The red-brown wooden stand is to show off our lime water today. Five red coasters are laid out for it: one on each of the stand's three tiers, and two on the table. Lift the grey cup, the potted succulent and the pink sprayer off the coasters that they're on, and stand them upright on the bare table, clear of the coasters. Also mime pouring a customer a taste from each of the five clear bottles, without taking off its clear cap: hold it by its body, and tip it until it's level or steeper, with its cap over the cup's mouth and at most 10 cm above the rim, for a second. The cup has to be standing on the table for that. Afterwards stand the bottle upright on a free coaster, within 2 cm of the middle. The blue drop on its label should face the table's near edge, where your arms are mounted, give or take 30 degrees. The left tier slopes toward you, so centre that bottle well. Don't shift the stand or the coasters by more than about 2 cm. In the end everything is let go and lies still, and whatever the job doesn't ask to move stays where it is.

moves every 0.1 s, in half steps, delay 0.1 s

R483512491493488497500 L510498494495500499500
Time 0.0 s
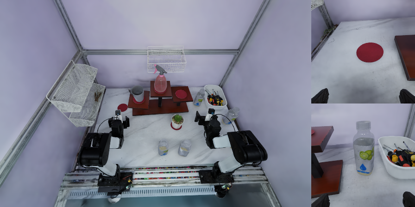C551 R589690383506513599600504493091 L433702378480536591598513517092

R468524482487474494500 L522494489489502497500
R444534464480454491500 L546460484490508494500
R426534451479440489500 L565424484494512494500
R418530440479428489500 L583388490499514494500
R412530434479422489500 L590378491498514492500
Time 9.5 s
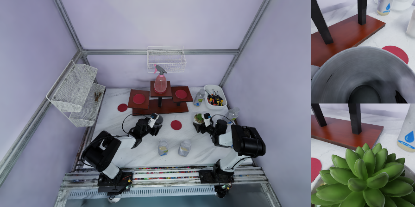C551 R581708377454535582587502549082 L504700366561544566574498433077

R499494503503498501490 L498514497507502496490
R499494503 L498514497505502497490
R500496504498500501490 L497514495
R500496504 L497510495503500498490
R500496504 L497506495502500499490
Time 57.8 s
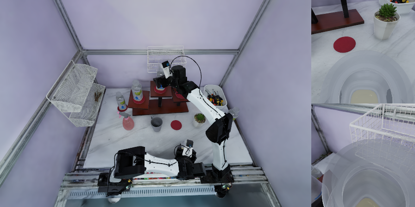C551 R507635417444531577581501558091 L546693322523545586596501473059

R511488491 L500464500500498496490
R521480481503500501500 L501428502499498491490
R531474458 L503416505492500479490
R539460440504498502500 L511406507484500461490
R552452432507496503500 L511418522473500439490
R565456433508496505500 L509434532463500426490
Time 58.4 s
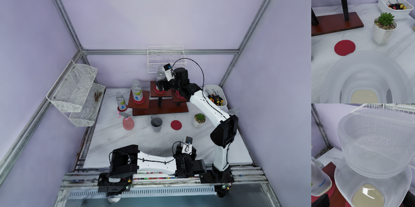C551 R511637410444535576581502559091 L546685323527547584596492474059

R595484441505498504500 L502450538458502418490
R619510450503502501500 L503454540456506414490
R634530455502504499500 L505450536458508411490
R636534459504506500500 L510442536461510407490
R632534456509506499500 L509434534463512406490
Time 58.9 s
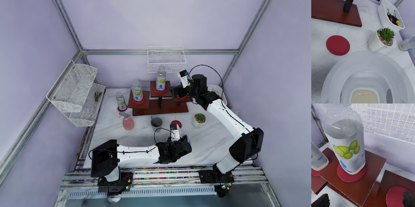C551 R535640398448538576584505555091 L539680333544552573584448486058

R630536457509506499500 L507428535466514404490
R628534457512506500500 L504424535468516403490
R629536458513506499500 L502418531469518402490
R627540455512508497500 L500418531470520404490
R627542455514508496500 L494416529472522402490
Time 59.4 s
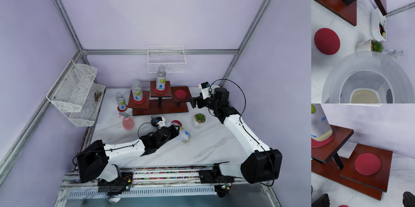C551 R566653388457540581590506544091 L531679344565543563551414506058

R625542451516510495500 L488420530473522407490
R625544451516512495500 L481422530475522410490
R624544450516512495500 L480424528480520419490
R625544451516514493500 L480434526484518430490
R624548450516514493500 L489452516489516451490
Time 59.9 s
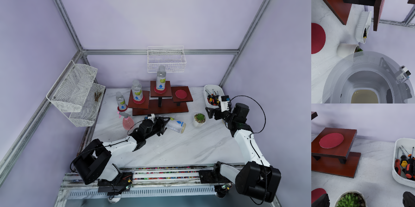C551 R597666376473538589596506527091 L521676355578523558509404527058

R621550449515514491500 L494462510496512465490
R623552448515516491500 L505468501501510478490
R625554449513516490500 L510478497503508486490
R612554454509516492500 L511486496503508493490
R601552458507514491500 L511490496502508496490
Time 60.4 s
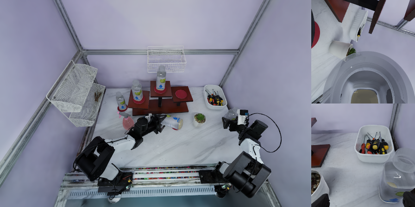C551 R628680363494535593600506504091 L518676358581517556497406534058

R569532471507508491500 L511488496504508495490
R546520480505506492500 L511488498504506495490
R520502490506500490500 L511486498504506495490
R507494496504498491500 L511486498504506495490
R502496499503496493500 L511486498506506494490
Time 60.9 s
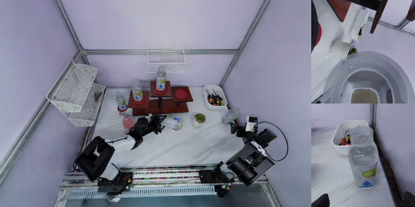C551 R641686358504534594600505494091 L518676358581518555497406535058

R500498500501496495500 L511484498506506494490
R500498500502496496500 L511482498506506494490
R500498500502496496500 L509478499506504494490
L507478500506504494490
L505482501504502495490
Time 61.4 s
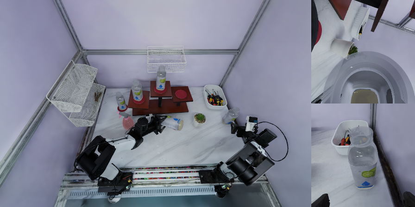C551 R641685358504534594600504494091 L519676357583517553497406535058

L504486502
L502490503
L502492503
L499496503
hold
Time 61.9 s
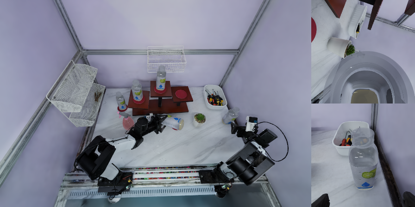C551 R641685358503533595600502496091 L519674357584515553496406533058

hold
hold
R509496518502504496500 L505504501509506511490
R518492538504508495500 L511506503518512519490
R520500565506508494500 L519510505535522531490
R522502587506510494500 L524518505544528539490
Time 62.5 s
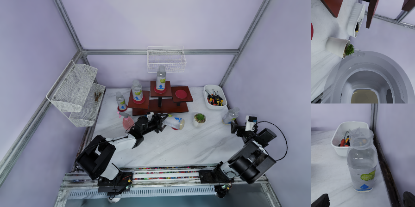C551 R641686360503532595600501496091 L520673358585514551500404528058

R520502588504510495500 L527524502553534545490
R520498581507510496500 L529524501556538548490
R518496566507510496500 L530522503561540548490
R517498555505508497500 L528524504561540548490
R514496547503508498500 L527528502562540545490
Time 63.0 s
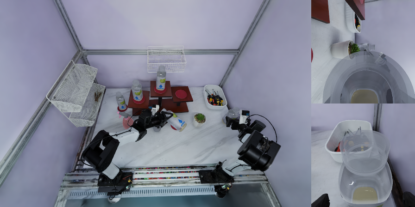C551 R641692375502533594600502497091 L527672361590519539524403493058

R514492543503508498500 L524532502562542545490
R512492535503506498500 L524534502562542542490
R509494532503506501500 L524534502562542542490
R507496524 L523532500563544539490
R507496519 L522532498563544539490
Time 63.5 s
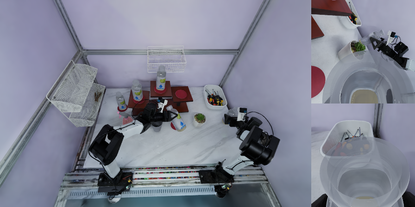C551 R641694381502533594600501497091 L533673365593527527537422450058

R505494513502504499500 L521534497564546537490
R505494509 L522536494564546537490
R503496505 L524540493563548535490
R504498502500502500500 L524540493560548534490
L523538491557546529490
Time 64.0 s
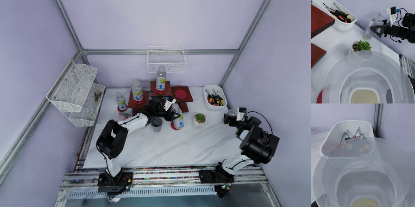C551 R641694381502533594600501497091 L538675369592535517532457416058

L523538488553544527490
R498498504 L524540486547540523490
R498498504 L523540488543536521490
L519550489534530517490
L514560489526524512490
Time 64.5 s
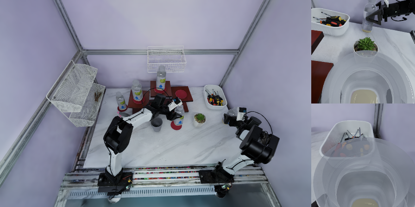C551 R641694381502533595600501497091 L543678371590542510515491402058

L509570483512516509490
L505572481503510505490
L501566478499506505490
L499560479496506505490
L500550484496504505490
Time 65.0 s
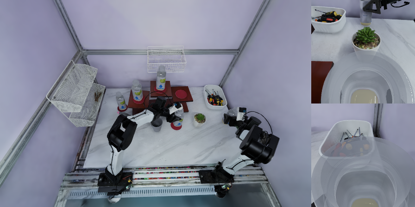C551 R641694381503533594600501497091 L544687372589544509510499401058

L498542485
L496536486498502504490
L494530490
L494530490
L496528489496500505490
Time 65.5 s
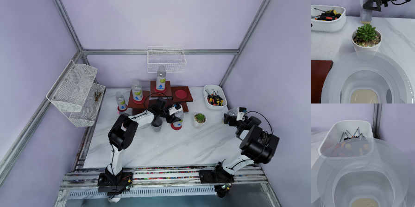C551 R641694381503533594600502496091 L544689372590544509510500401058

L495530487494502506490
L495530487494502506490
L495532487494500506490
L494532485494502506490
L493530488494500506490
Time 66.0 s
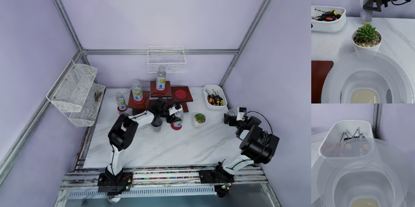C551 R641694381503533594600502496091 L544690372590544509510500401058

L498520492
L500510496
L500504496
L500504496
L500502496
L500502496
L500502496
L501502497
L501502497
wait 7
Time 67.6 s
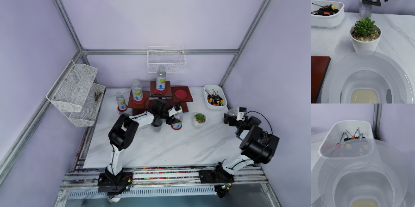C551 R641694381503533594600502496091 L543693371589545509510499401058

R500500500500500500460 L499502498498500501534
R500500500500500500460 L499502498498500501534
R500500500500500500460 L499500498498500501528
R500500500500500500460 L499496505
R500500500500500500460 L498494508
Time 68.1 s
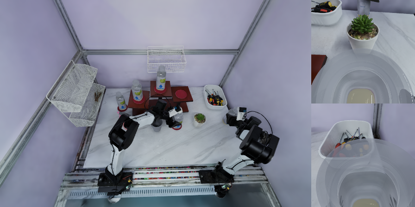C551 R641694381503533594600502496058 L543694369588547507510497401091

R500500500500500500460 L498492508
L498494508
R499480498499500503490 L478476502502500496500
R496458498 L458458492502502496500
R479440492494500513490 L427452487497496502500
R465432488488500523490 L408442487494492506500
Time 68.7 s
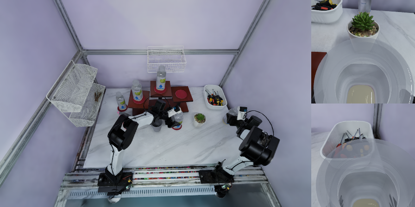C551 R641691381503534594600503496057 L540693369588548508511496401091

R429430479480498537490 L385434487486472515500
R404434471471496550490 L367438484478454522500
R383436465468496556490 L359434482474438527500
R378438459465496558490 L356430485474428527500
R374446456462498557490 L359428486476424526500
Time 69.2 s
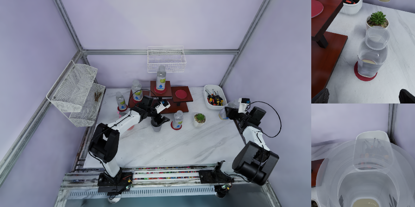C551 R625670379491539592598521501057 L517678369579556525534494406091

R371452456459498557490 L356432485477420523500
R366464454457496553490 L355434484478418522500
R366474454456496552490 L355426484483416519500
R362494456451494548490 L355420479487418517500
R361506462448494545490 L355420475490418515500
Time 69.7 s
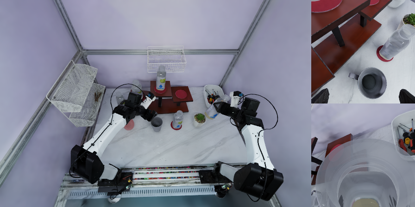C551 R595656373470549582587549503057 L492662367552568551574494433091

R360518465446492542490 L369428476494426513500
R361524469445492537490 L385436475496434509500
R360528472444492535490 L419454481499452505500
R358526473445490533490 L443466487501468502500
R354520473448490531490 L471482494501482502500
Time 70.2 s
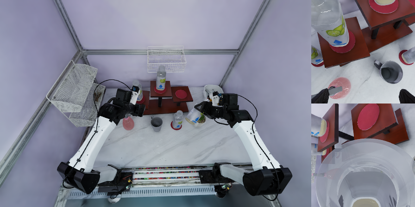C551 R562658365446561558573568496057 L473649365526571565593499464091

R348514476450488530490 L487488498502492499500
R343516479450488530490 L498492504502496499500
R343518482450488530490 L503496505502500499500
R342524480450488530490 L503496505
R338528478449488528490 L501496506
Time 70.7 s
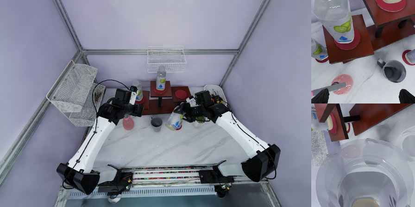C551 R530663357430566529563575481057 L471649364523572565594499467091

R340536477446488527490 L501494506
R343540475445488526490 L500494504
R366546478448490522490 L500494504
R384546481453492519490 L500494504
R418536488466494513490 L502494503
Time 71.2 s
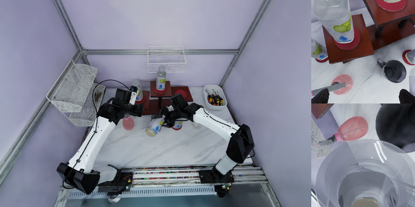C551 R500674350422563500558571461057 L471649364523572565594499467091

R445526493478496511490 L502494503
R469514500488498507490 L502494503
R484508505496500505490 L500494504
R492512507498500501490 L500496504
R497516507499500498490 L501496502
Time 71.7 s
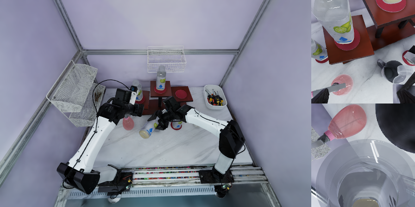C551 R493678348421560493556568453057 L471649365523572566594499467091

R496518505 L501494502
R496518505 L500494500
R496518505
R496518505
R496518505
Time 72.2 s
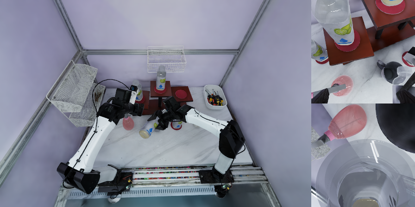C551 R493678348421560493556568453057 L471649365523571566595499467091

R496516505
R498512504
R498504504
hold
hold
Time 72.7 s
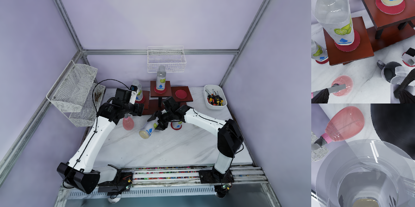C551 R493680349421561493557567452057 L471649365523571566595499467091

hold
hold
R523488512514502492490
R544478523526504485490
R574458542543508474490
R597436557557510471490
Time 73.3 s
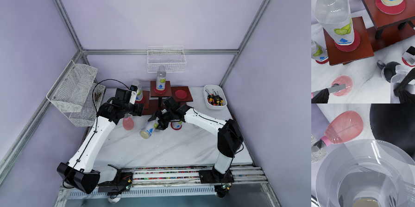C551 R495681350424565496560567456057 L471649365523571566595499467091

R615410571568510466490
R621400574574510463490
R623404573573510459490
R625412570568510455490
R627412569566510451490
